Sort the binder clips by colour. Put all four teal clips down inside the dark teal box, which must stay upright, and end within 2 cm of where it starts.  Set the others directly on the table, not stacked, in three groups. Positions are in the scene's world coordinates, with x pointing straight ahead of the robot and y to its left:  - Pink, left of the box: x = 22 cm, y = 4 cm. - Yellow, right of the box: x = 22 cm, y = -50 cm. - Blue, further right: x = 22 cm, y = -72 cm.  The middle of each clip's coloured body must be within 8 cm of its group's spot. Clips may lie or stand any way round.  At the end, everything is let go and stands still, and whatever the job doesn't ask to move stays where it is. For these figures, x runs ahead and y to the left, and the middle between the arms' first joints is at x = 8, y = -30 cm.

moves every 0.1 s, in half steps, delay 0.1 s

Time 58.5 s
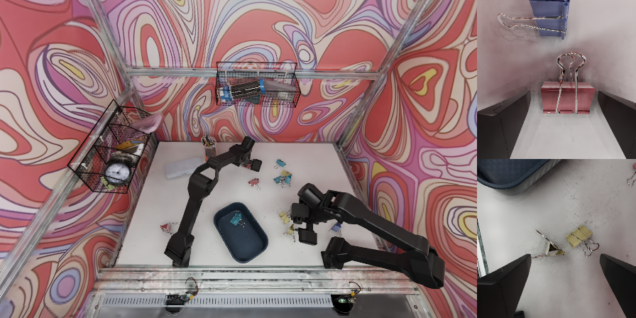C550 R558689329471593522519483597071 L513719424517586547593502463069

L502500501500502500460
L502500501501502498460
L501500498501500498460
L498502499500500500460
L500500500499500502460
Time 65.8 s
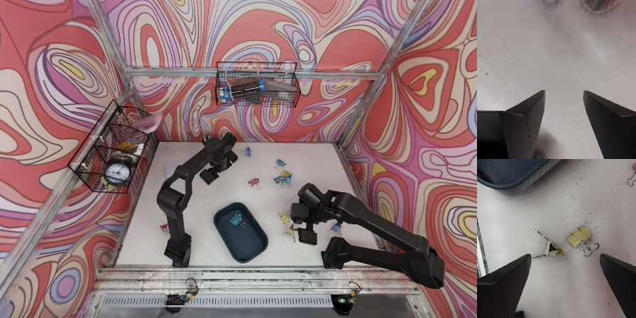C550 R558689329471593522519483597071 L485694391493597524573488567039

L704534489500548487500
L654530477500536491500
L593520481500520496500
L536508493501508498500
L507500499
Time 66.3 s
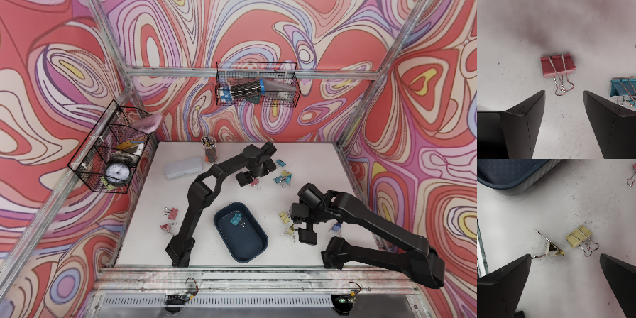C550 R558689329470593522519483597071 L525702388509597524589482541039

hold
hold
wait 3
L503512504
L504524506
L506532507497502501500
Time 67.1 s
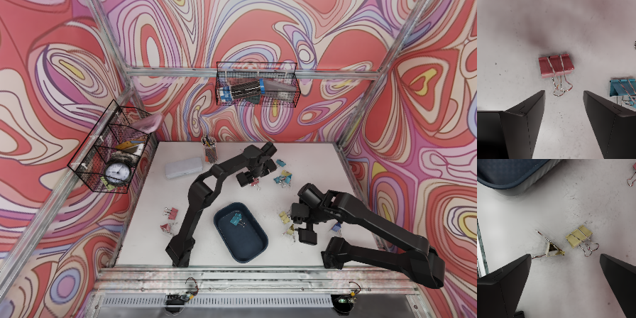C550 R558689329470593522519483597071 L525703389509597524589481541039

L503530508
L503528508
L506528507
L504526506
L501516503500502500461
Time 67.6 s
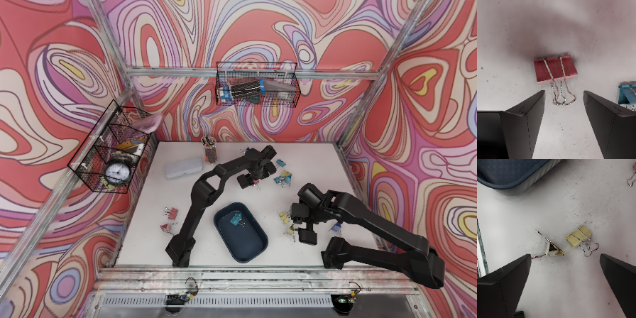C550 R558689329470593522519483597071 L526710390509597523590482540039

L502506501500502500461
L500500500500500500476
L500500500500500500485
L500500500500500500485
L500500500500500500485
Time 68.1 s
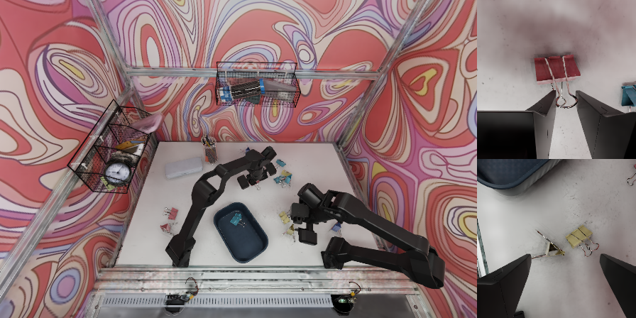C550 R558689329470593522519483597071 L526712390509597523590482539017

L498450499
L498402499
L498424499
L498472499
L499504502
hold
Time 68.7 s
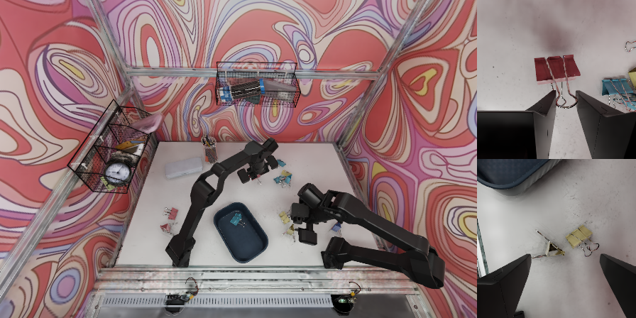C550 R558689329471593522519483597071 L526699390510597523590482539017

hold
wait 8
L493498501
L475492502
L450482503
L422474501499500502490
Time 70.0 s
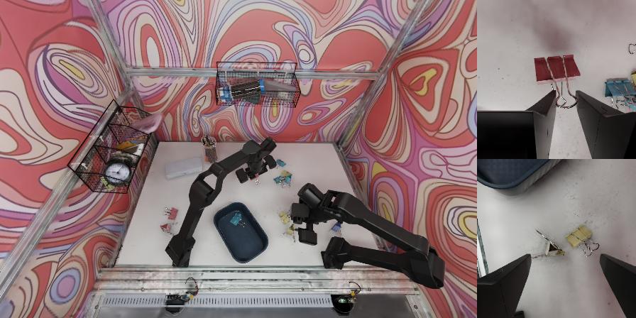C550 R558689329471593522519483597071 L523698391509597523590482540017

L401468496
L382468487498500504490
L370472472
L363474458
L361484444
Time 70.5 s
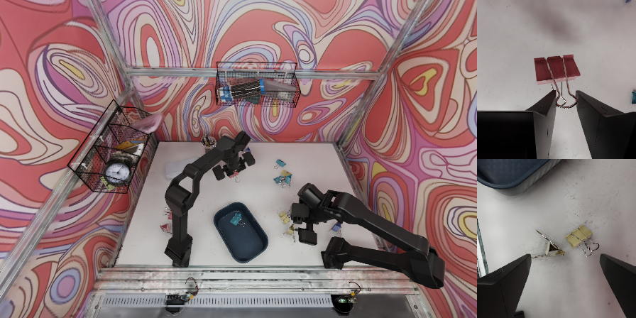C550 R558689329471593522519483597071 L495690387508597522590484540017

L364494432497500501490
L371506418
L385516406
L400528403
L417538404
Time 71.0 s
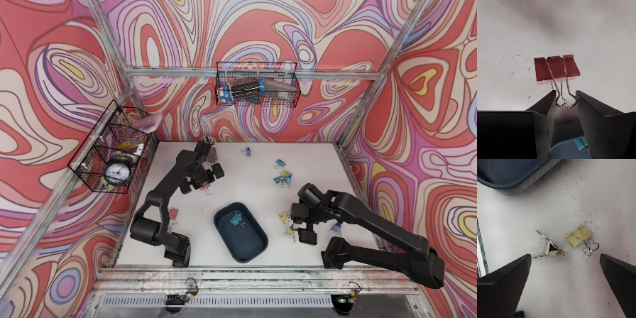C550 R558689329471593522519483597071 L463690368508598521590484540017

L433544407
L446548413
L460550424
L472548436503500499490
L482540449
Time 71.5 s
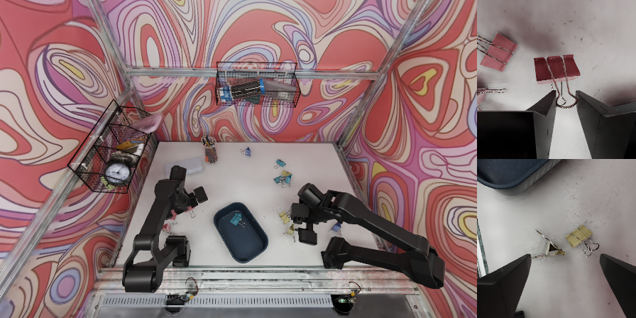C550 R558689329471593522519483597071 L449701346509597521590483540017

L488530464
L494518480
L497508492
hold
hold
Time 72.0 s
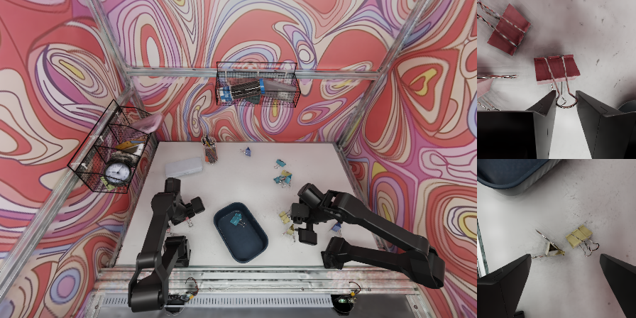C550 R558689329471593522519483597071 L446706340509597522590483540017

hold
hold
L501512498
L501524498
L502530501
L502522501
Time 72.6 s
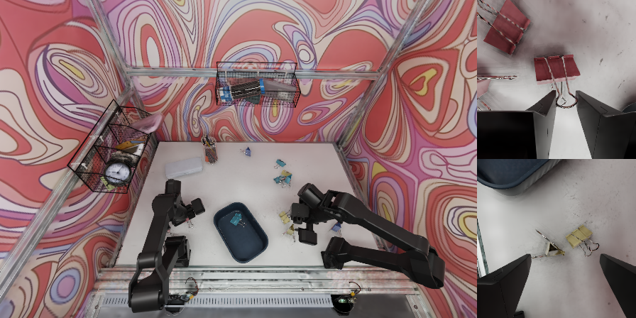C550 R558689329471593522519483597071 L447709339509597522590482540017

L500510500502500501522
L498502499502500501522
L498500499502500501520
hold
hold
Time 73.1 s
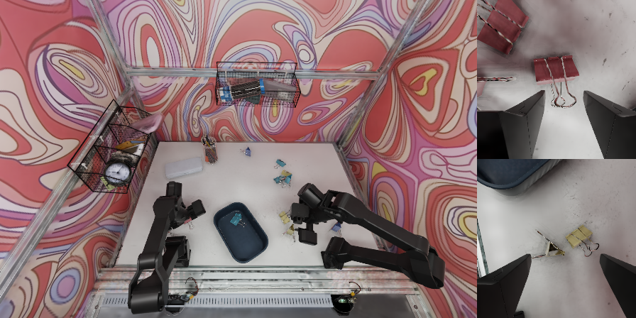C550 R558689329470593522519483597071 L447711339509597523590482540038

hold
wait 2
L500452500
L500402500
L500378500500500500535
L501384498498500499535
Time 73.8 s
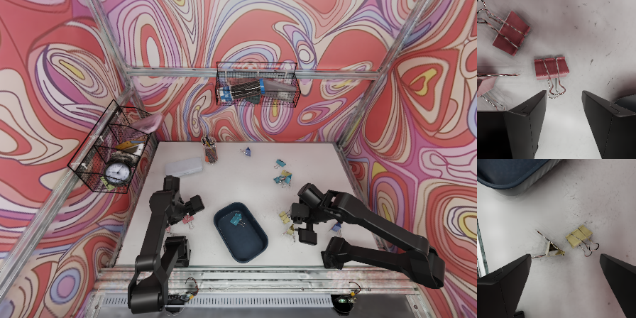C550 R558689329470593522519483597071 L447699340509597523590482540043

L500430500500500500521
L501478498
hold
hold
hold
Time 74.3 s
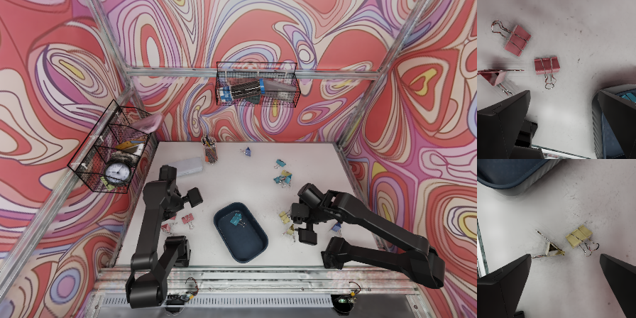C550 R558689329471593522519483597071 L447687340509597523590482539070

hold
R496496503500502500500
R487490514500506504500
R475480530501512507500
R462472548500518509500
R449466567501522512500
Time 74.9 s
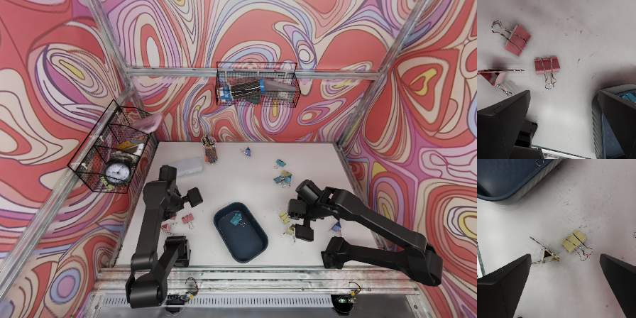C550 R555687333469592524524484596071 L447687340509597523590482539070

R440466582500528513500
R432466598500532515500
R429470615500534518500
R428474630500536518500
R428484641500538520500
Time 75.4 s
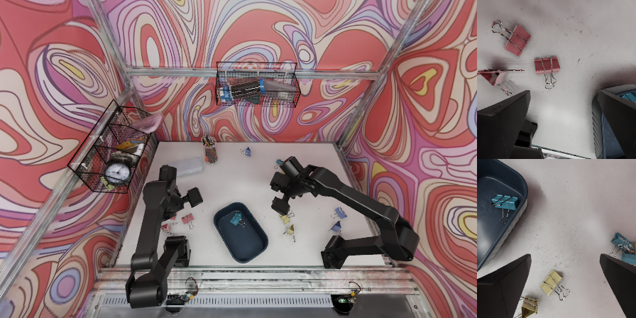C550 R539679357466588532550488586071 L447687340509597523590482539070

R432496649501538522500
R441510656501538522500
R448520659501538522500
R458530657501536521500
R469538651503534521500
